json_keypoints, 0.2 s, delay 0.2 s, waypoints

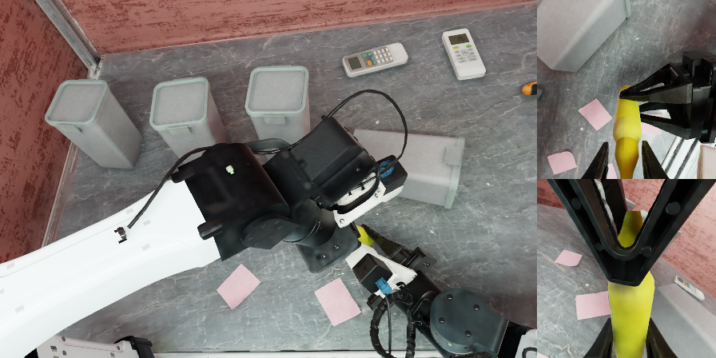R 212 -24 112, 76 63 -14, 62 -66 43, 28. L 201 9 178, 22 -33 -92, -87 -50 -3, 27. Camera 8 4 697, 46 18 -87, 8 -98 -16
{"right": {"points": [120.5, -99.3, 129.8, 197.2, -8.1, 102.0, 227.2, -39.9, 122.9]}, "left": {"points": [174.4, 48.4, 288.6, 180.7, -2.6, 177.7, 221.5, 21.0, 179.2]}}

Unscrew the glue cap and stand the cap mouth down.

{"right": {"points": [120.2, -99.3, 130.2, 201.4, -13.2, 104.3, 222.7, -35.7, 118.8]}, "left": {"points": [172.4, 48.6, 289.1, 179.9, -3.2, 178.6, 220.2, 20.2, 180.2]}}
